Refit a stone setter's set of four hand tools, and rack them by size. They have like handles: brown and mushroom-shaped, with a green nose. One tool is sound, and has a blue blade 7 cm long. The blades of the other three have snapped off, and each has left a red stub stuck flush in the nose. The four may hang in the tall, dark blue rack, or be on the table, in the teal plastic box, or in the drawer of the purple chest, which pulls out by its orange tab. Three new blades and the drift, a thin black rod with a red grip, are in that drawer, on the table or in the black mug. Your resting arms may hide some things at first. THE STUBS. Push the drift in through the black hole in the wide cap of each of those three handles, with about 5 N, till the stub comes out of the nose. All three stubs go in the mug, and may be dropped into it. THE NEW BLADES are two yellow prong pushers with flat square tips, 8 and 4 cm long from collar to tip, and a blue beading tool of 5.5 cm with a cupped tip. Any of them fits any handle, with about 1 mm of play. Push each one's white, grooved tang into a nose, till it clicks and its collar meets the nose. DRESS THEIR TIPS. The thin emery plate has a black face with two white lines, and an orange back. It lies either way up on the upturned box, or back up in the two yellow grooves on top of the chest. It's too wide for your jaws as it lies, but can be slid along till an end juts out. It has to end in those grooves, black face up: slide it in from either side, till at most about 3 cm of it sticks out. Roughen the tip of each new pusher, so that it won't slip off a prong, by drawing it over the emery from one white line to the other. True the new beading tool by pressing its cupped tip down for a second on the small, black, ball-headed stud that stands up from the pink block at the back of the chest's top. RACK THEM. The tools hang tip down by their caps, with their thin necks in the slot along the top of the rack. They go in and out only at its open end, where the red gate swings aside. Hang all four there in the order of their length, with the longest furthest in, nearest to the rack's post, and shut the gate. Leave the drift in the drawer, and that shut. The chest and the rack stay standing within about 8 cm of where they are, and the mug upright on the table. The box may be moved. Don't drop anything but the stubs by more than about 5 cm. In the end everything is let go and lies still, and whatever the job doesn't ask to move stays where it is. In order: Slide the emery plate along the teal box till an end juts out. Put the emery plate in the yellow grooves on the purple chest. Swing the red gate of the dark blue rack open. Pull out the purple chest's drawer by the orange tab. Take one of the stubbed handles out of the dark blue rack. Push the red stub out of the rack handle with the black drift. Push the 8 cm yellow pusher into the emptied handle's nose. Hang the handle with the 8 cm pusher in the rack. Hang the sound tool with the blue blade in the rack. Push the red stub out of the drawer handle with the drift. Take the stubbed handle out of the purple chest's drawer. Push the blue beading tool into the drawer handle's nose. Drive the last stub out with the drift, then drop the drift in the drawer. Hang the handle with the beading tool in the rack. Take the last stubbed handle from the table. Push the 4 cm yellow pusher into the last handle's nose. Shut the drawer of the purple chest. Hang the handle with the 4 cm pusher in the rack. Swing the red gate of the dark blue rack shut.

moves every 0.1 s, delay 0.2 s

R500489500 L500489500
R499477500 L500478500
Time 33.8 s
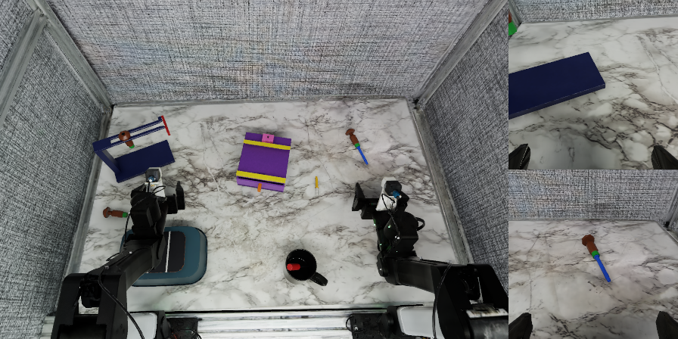C563 R585706335501523597600499499094 L428711338491546588599508507094

R491468499499498502500 L499467498500502501500
R483467499496496505500 L498458499501503502500
R469487494489493508495 L497469493497508505500
R461506489482491511495 L494485486491512508500
R466516489482492510500 L495498486490512508500
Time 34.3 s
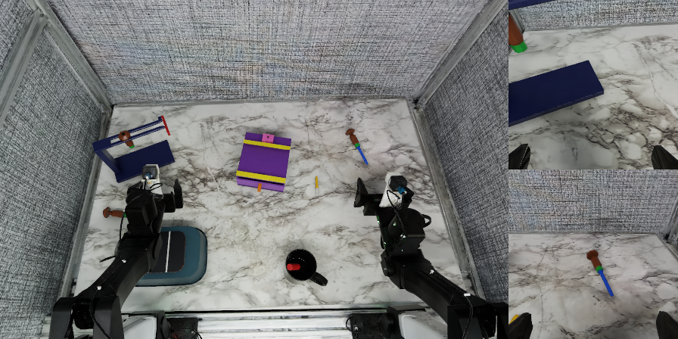C563 R581694335497521598600501502092 L428701337492546588600509504094

R467516488482492511495 L498500484489515509494
R463510488483492512495 L500497484489518509494
R466503490487492511500 L499492487492516508500
R463499490488492512495 L499490487493517509500
R462501489486492513495 L500493484492519509500
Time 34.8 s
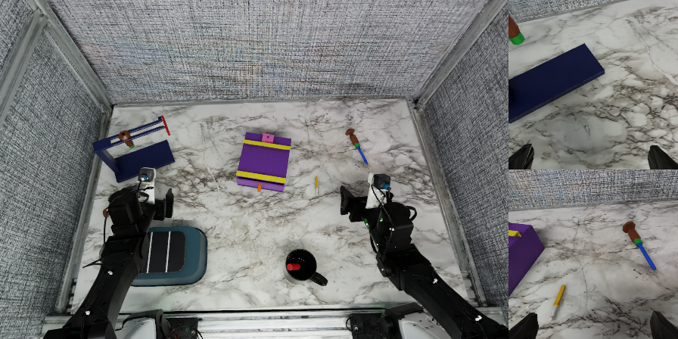C563 R566700330482541589598515513085 L424702330499559581598517488088

R465499490488492512500 L500493485493516508500
R463498490488491512495 L500492484493517508493
R460501489486491513495 L500491483492519509493
R463501491488492511500 L499491485493516508500
R461501490487491512495 L499491484493517508500
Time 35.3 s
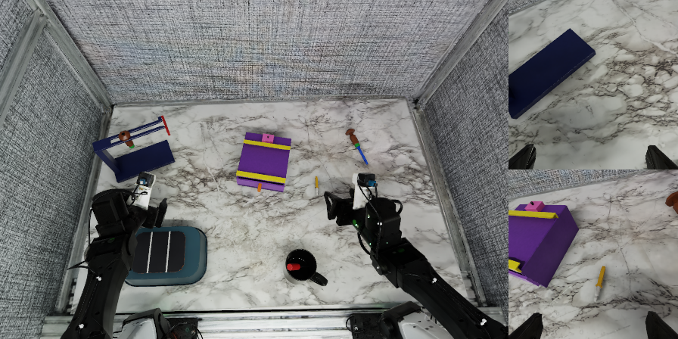C563 R554701326467552579594529520076 L423702324508568573592523469082

R459500489486491513495 L500494481491518509500
R463498490488492512500 L500494483493516507500
R460498490488491513495 L499494482492517508493
R458498489487490513500 L499496480491518508493
R462498490488491512500 L499495483492516506500
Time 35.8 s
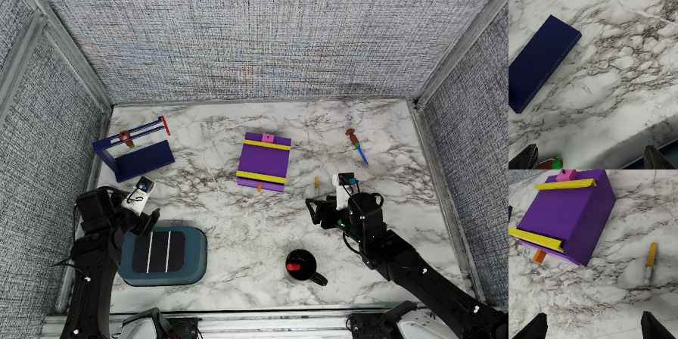C563 R540704322453559566587544523069 L421701319512576563583527452079

R460496489488491513500 L499496482491517506500
R457495488487490514500 L499498479489518507500
R461495490489491512500 L500497482491516506500
R459495490488490513491 L499497480491516506494
R457494489487490514491 L497498477489517507494
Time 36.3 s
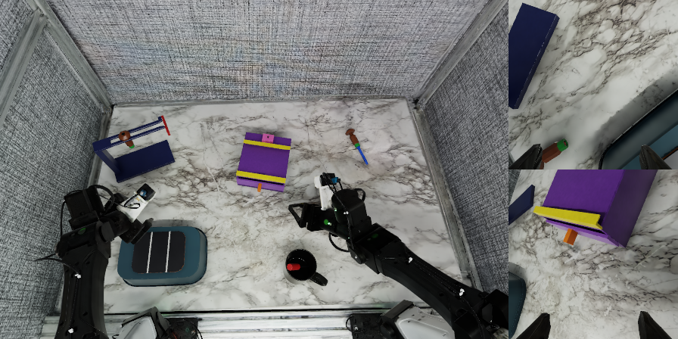C563 R526706317438562549577559523067 L419700313515584552570528435075

R461493491489491513495 L497498480490515506500
R457491490489490514495 L496497479490516507500
R454489490489489515500 L496498477489517508500
R458488492491490514500 L495498479490514507500
R457489491490490515500 L495498478489515508493
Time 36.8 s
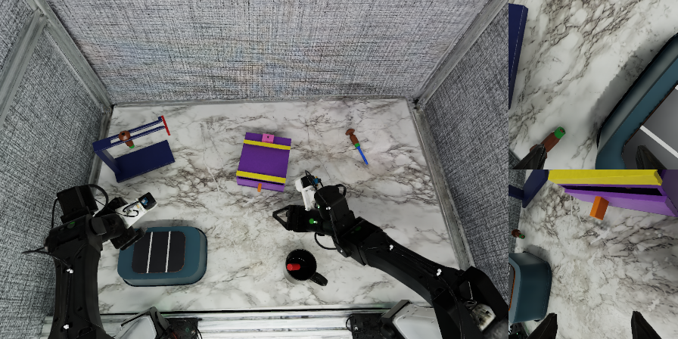C563 R513709313427561531568571519053 L417700307516591539555525420070

R455489489489490516500 L494498476488516508493
R459488491491491514500 L495497478489513507500
R456488490490489515491 L494497477489514508500
R454487490489489516491 L494497474488515508500
R459488492491490515500 L494497478489514507500
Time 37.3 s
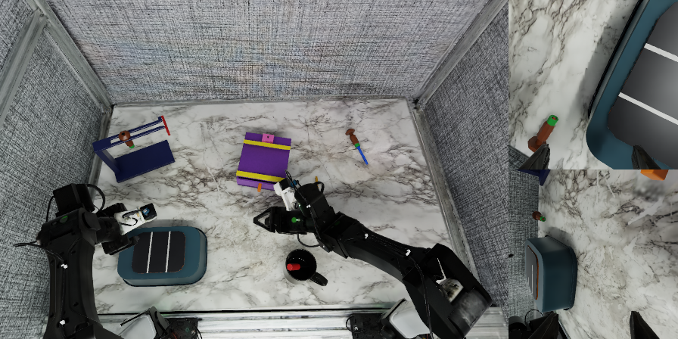C563 R500710308418555514556582513049 L415700302512596527539520410063

R458489488490489515500 L494497477488515507493
R456487488489489516500 L494497475487516508493
R460486491491490515500 L495497477489514506500
R461489491494492512495 L495496477489514506500
R466491493497494509495 L496496478489513506500
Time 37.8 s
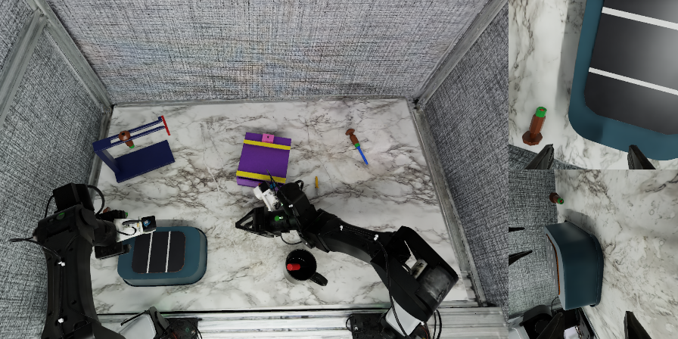C563 R485712305410544496544590504045 L413700296506599514521513403057

R466492495499496507500 L496495479489512506500
R472494497500497506500 L497496482490510505500
R482493499500498505500 L498501485492508503500
R489493501501499504500 L500505488494506502500
R493492502502499504500 L501508490495504500500
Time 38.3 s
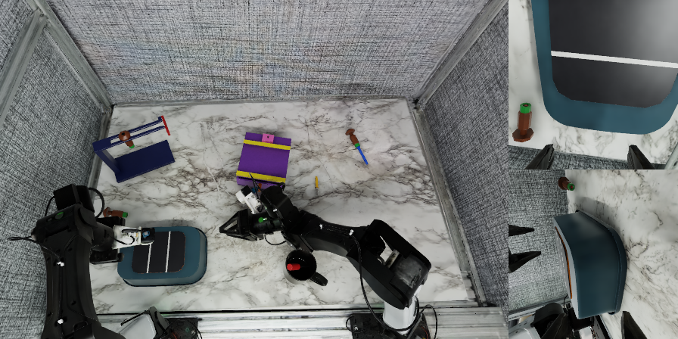C563 R475712302408539490539592501040 L410700291499600506509506401057

R493493502502499503500 L502510490495503500500
R493493501502499503500 L502510492496503500500
R494494501502499503500 L502510492496503500500
R494495500502499502500 L502510493496503500500
R496497499 L503508493496503499500
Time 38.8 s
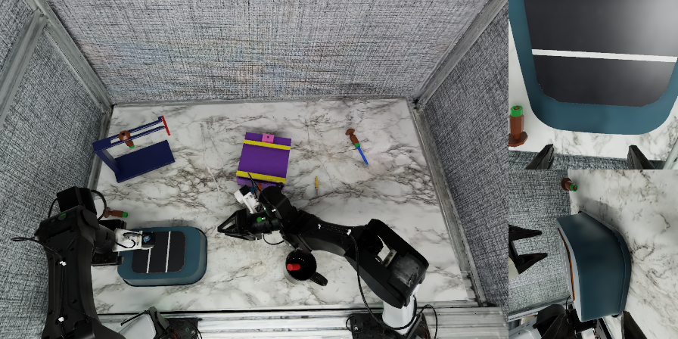C563 R474711303408537491537593501040 L410703290498600503506503400057

R498499499 L503506494497502499500
L503504494497502499500
L503503494497502499500
L504502493496502499500
L504501493496502499500
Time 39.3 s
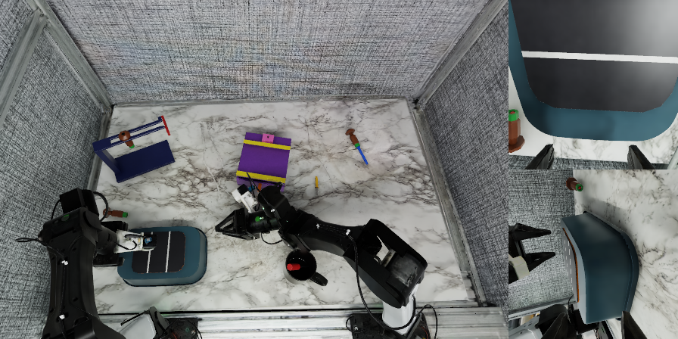C563 R473710302407536491536593503040 L410705290498600503505503400057

L504501493496501499500
L504501493496501498500
L503501493497501498500
L502501495
L502500497
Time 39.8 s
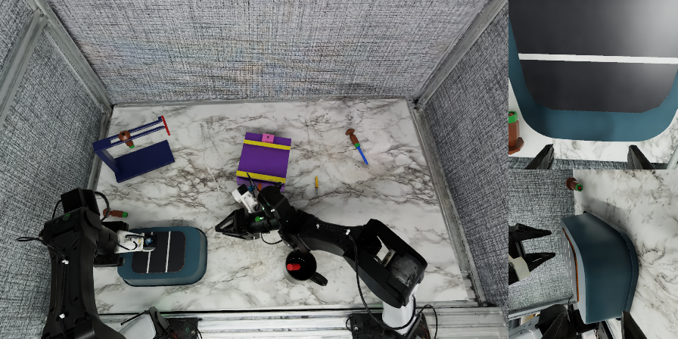C563 R473711302407536491536593503040 L410705289498600501504501400057

L501500498
hold
hold
hold
hold
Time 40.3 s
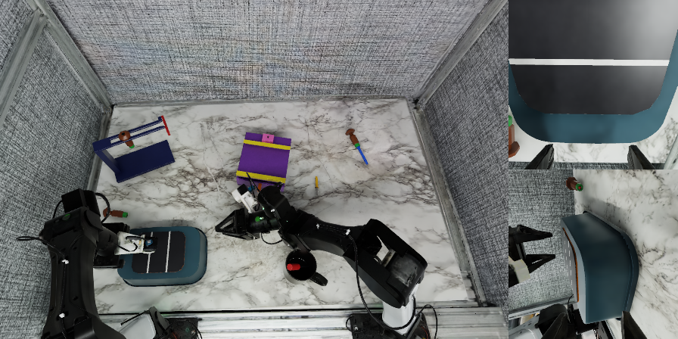C563 R473710302407536491536593503040 L411705288499600500503500400057

L501511502
L502523503500499500500
L501520504
L498511508
L496501511504498501500
L497499509503498501500
L498499507
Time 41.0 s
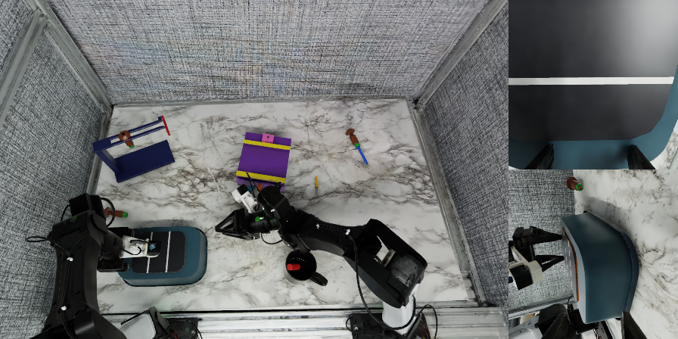C563 R473710302407536490536593503040 L411711287500600497502497400057

L498499507
L506499505502497501500
L513498503502497501500
L519498499502494500500
L521498494501491500500
